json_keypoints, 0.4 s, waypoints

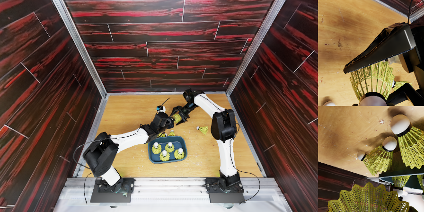R 370 -45 138, -26 69 -68, -82 -52 -22, 67. L 346 -21 171, 68 -53 -50, -15 -78 61, 24. Camera -118 45 884, 63 2 -77, 0 -100 -2
{"right": {"points": [400.3, -127.4, 219.2, 405.3, -22.2, 147.1, 333.8, -67.8, 128.0]}, "left": {"points": [264.1, 42.4, 231.0, 342.8, -38.2, 184.2, 349.4, -4.0, 157.1]}}

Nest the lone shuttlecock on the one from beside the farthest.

{"right": {"points": [397.7, -158.7, 239.2, 410.1, -48.5, 169.0, 322.8, -104.6, 145.9]}, "left": {"points": [257.6, 44.9, 233.5, 333.6, -30.6, 176.3, 338.3, 0.1, 154.5]}}
